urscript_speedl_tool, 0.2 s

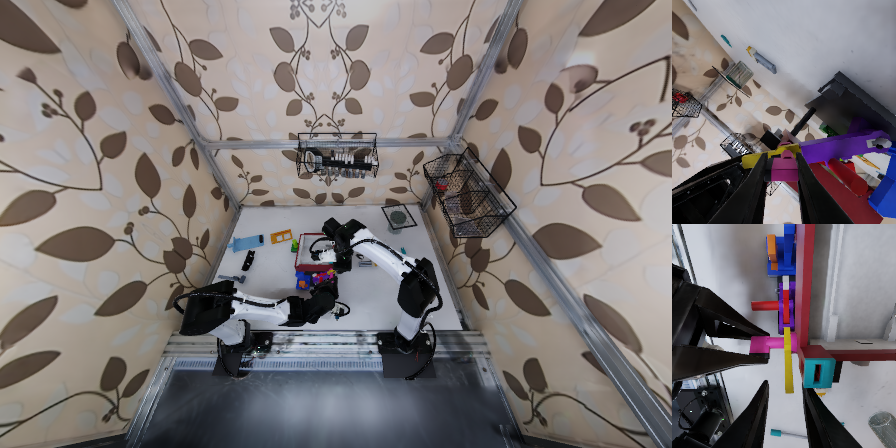R -1 729 378, -15 99 0, 5 0 100, 34. L -32 773 344, 36 40 84, -76 65 2, 28. Camera 896, -2 77 64, 100 2 0

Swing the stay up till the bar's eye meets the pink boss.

speedl(in_tool([0.000, 0.000, 0.000, 0.00, 0.00, 0.00]), a=5) # right
rq_move(163) # right
speedl(in_tool([0.009, 0.000, 0.005, -0.35, 0.00, 0.55]), a=5) # left
rq_move(255) # left
